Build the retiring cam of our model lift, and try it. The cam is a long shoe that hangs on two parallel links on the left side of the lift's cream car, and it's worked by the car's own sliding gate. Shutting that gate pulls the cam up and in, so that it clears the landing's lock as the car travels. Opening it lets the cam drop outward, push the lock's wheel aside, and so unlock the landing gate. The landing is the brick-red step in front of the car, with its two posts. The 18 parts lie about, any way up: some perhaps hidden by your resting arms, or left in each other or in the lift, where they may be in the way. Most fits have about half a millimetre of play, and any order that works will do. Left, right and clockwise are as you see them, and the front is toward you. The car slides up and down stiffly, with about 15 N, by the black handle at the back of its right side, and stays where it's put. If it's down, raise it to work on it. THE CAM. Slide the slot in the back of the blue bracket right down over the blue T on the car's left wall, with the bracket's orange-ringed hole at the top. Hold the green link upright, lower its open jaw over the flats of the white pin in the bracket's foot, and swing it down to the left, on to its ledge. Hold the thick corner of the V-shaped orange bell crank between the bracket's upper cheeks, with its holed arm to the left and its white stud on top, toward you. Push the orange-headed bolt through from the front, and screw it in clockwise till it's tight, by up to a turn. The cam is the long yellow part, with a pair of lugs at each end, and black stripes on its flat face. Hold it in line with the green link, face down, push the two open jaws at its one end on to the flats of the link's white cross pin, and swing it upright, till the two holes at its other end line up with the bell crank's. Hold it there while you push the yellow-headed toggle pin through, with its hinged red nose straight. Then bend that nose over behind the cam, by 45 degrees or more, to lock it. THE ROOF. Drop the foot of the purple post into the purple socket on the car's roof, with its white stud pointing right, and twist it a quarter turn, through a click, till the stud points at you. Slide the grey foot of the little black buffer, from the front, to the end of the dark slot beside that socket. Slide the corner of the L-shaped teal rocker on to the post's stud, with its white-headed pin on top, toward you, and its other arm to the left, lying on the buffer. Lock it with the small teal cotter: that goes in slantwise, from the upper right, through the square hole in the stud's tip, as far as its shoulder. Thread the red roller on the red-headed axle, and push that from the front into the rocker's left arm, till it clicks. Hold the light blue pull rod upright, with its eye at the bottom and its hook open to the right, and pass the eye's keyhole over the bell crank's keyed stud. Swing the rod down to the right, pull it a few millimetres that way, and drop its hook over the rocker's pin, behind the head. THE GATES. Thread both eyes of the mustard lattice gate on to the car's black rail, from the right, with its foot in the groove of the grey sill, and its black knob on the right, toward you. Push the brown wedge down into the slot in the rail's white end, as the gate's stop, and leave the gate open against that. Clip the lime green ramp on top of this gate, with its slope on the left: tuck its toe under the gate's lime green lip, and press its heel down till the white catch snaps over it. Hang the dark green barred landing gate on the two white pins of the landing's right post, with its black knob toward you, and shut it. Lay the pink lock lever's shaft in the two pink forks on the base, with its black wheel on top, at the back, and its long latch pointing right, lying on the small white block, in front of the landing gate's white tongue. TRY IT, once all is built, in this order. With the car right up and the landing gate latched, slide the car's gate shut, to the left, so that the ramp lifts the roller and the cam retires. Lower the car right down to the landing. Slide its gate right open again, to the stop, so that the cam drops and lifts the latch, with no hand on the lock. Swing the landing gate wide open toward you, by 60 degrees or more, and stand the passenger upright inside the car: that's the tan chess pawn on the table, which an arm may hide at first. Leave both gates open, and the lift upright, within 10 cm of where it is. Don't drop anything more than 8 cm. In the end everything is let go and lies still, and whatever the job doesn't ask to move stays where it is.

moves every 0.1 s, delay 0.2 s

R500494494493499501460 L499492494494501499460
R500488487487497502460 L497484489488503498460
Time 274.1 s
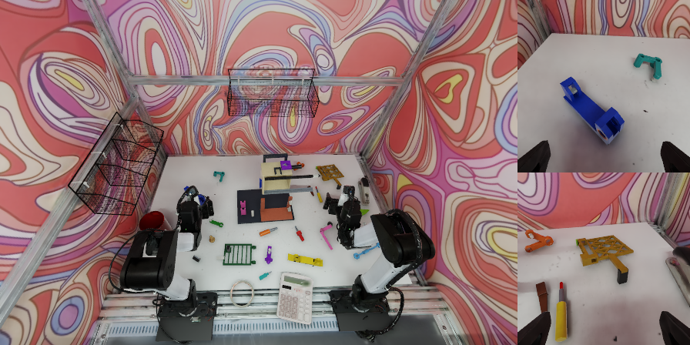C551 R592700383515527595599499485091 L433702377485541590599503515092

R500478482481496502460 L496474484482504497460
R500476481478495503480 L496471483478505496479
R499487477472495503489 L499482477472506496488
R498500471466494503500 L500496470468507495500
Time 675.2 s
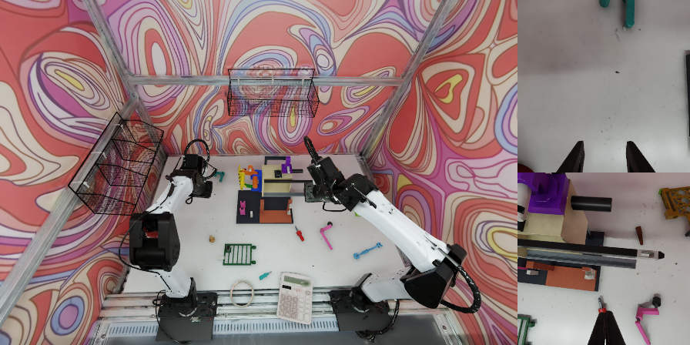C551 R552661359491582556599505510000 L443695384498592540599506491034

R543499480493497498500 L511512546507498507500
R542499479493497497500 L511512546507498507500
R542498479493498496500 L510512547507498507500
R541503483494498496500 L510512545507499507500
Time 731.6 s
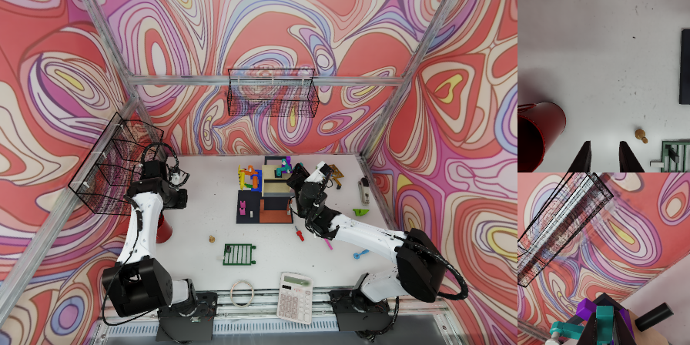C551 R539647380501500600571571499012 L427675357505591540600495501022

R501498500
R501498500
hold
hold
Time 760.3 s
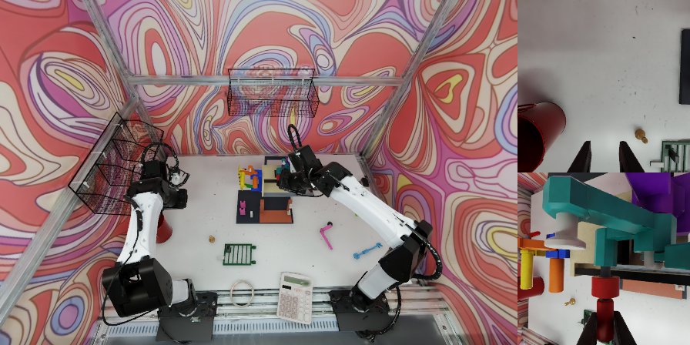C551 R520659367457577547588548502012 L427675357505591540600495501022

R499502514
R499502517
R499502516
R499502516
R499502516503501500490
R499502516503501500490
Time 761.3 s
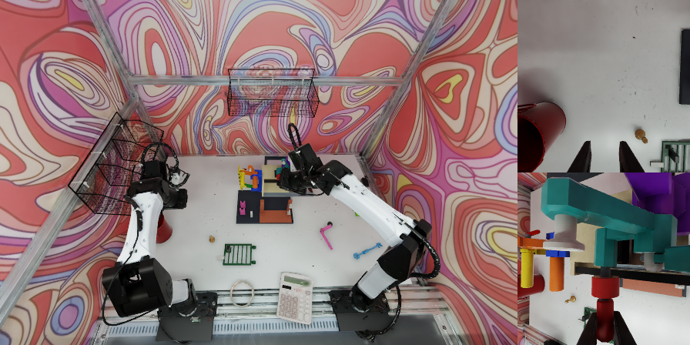C551 R520658367456578544588548502012 L427675357505591540600495501022

R498502517504502500490
R498503516504502500490
R498503516504502500490
R498503516504502500490
R499502517504502500490
R499502511504502500490
R500502506504502499490
R501502501504502499490
R502502496504503499490
R502503500503503499490
R504504504502503499490
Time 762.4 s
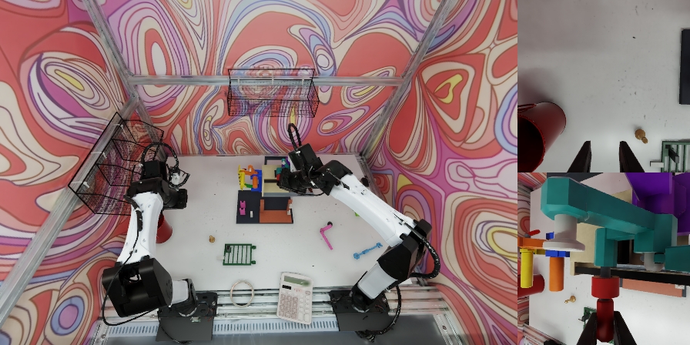C551 R520659367456578545588548503012 L427675357505591540600495501022

R505504505501503499490
R503505503501502499490
R502502502501502499490
R501498502
R501498502
R501497502
R502499502501502499490
R502501502501502499490
R502501506501502499490
R502501509501502499490
R502501510501502499490
R502501513502502499490
R502501516502502499490
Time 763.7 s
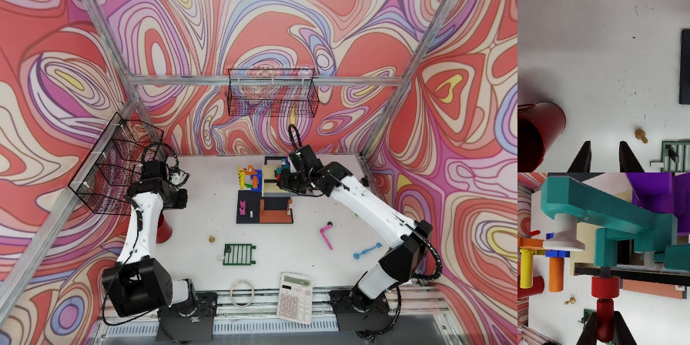C551 R520659367456577546588548503012 L427675357505591540600495501022

R502501517502503499490
R502501517503503499490
R502501517503503499490
R501502517504503499490
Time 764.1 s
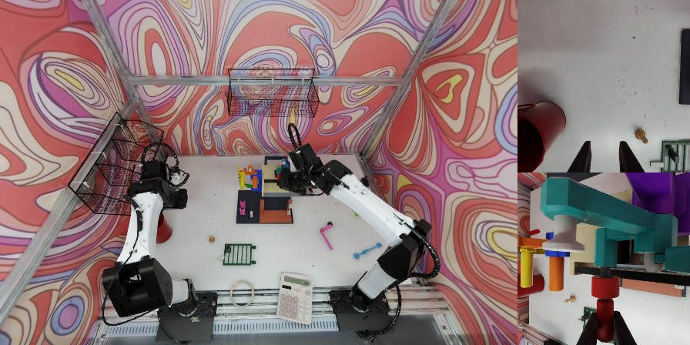C551 R520658367456578544588548502012 L427675357505591540600495501022

R501502517504503499490
R502502517504503499490
R501502517504503499490
R501502517504503499490
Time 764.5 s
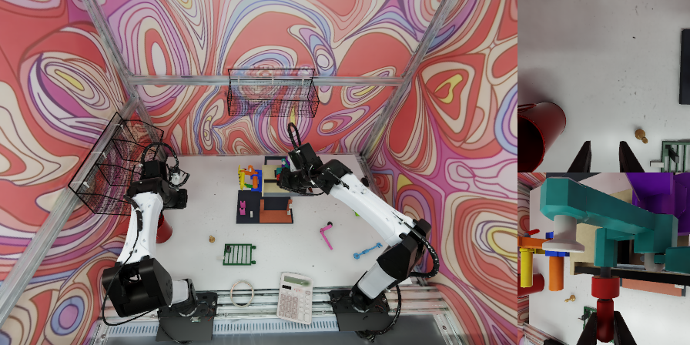C551 R520658367456579544588547502012 L427675357505591540600495501022

R501501517504503499490
R501502517504503499490
R502502517504503499490
R502502517504503499490
R502502517504503499490
R501502517504503499490
R500502512504503500490
R498502507504503500490
R496503501503503500490
R495503496503503500490
R497503500503503500490
R500502505502503500490
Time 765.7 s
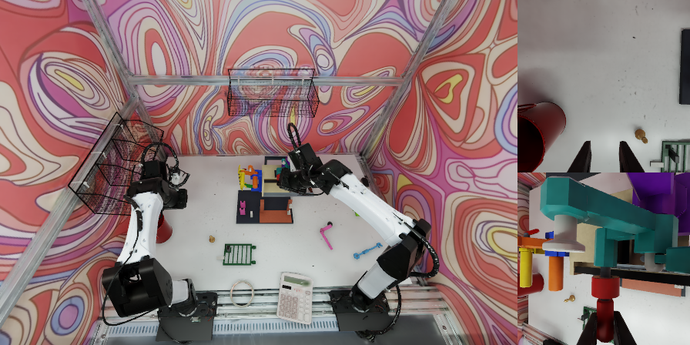C551 R520659367457578545588547503012 L427675357505591540600495501022

R501501504501503500490
R501501504
R496502502
R493502502
R493502503
R494502504
R496502504
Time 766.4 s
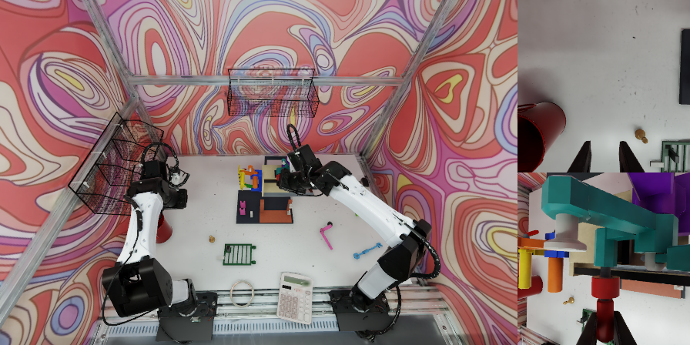C551 R520659367458578546588547503012 L427675357505591540600495501022

R498501504
R498501507
R498501510
R497501510
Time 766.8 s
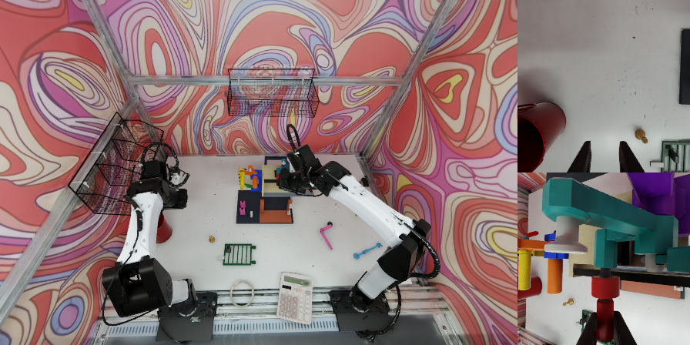C551 R520659368458578546589546502012 L427675357505591540600495501022

R496501512
R496501515
R496502517
R496502517
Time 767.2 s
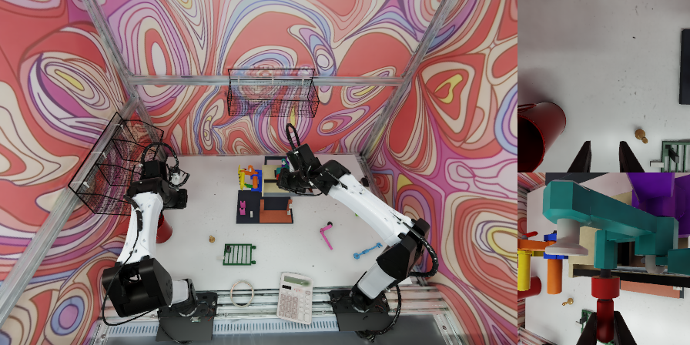C551 R520659368459579545589546502012 L427675357505591540600495501022

R496502517503502501490
R496502517503502501490
R496502517503502501490
R496502517504502501490
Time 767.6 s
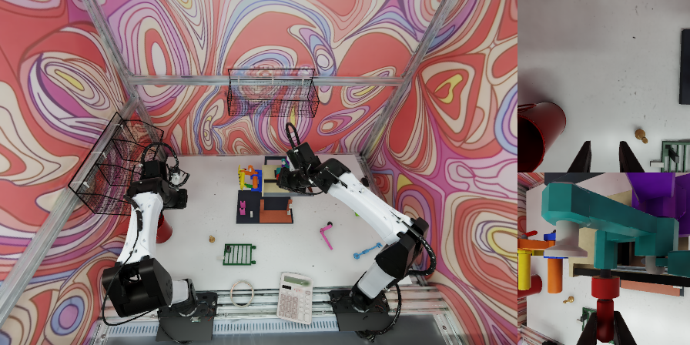C551 R520659368458580544589546501012 L427675357505591540600495501022

R496502517504502501490
R496502517504502501490
R496503517504502501490
R496502517504502501490
R496502517504502501490
R496502517504502501490
R496502517504502501490
R496502517504502501490
R496502512504502502490
R496501507503501502490
R496501501503501502490
R496501496503501502490
R496502500503501502490
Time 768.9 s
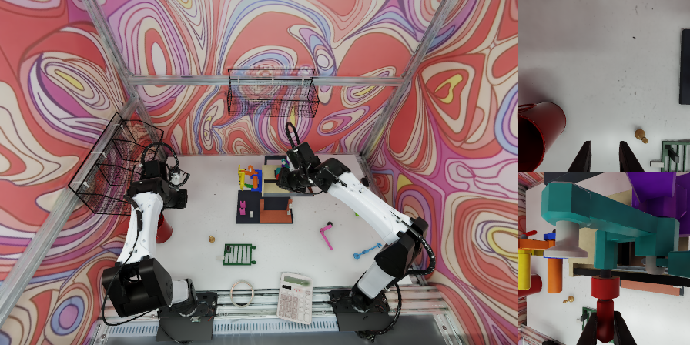C551 R520659368458580544589546501012 L427675357505591540600495501022

R498502505
R499503505
R498504504
R496500503
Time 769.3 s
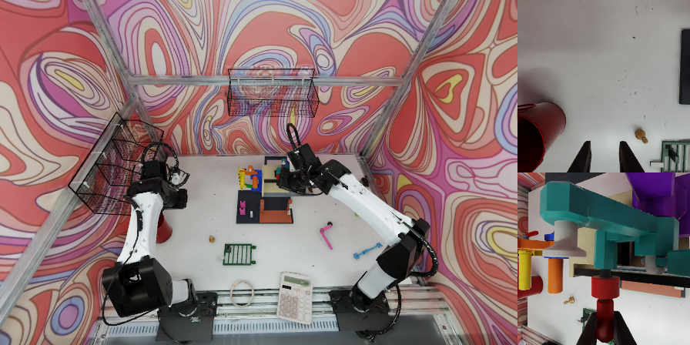C551 R520659368457579545588547502012 L427675357505591540600495501022

R496497503
R495496503
R495496503
R496498503
R497500503
R497500507
R497500509
R496500511
R496500514
R496500516
R496500518
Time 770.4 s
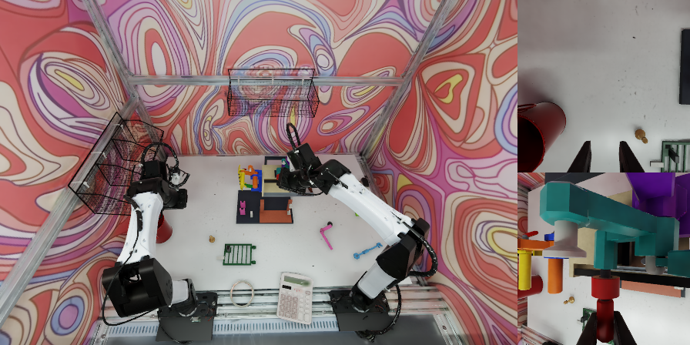C551 R520659368458579544588547502012 L427675357505591540600495501022

R496500518503501501490
R496500518504501501490
R496501518504501501490
R496501518505502501490
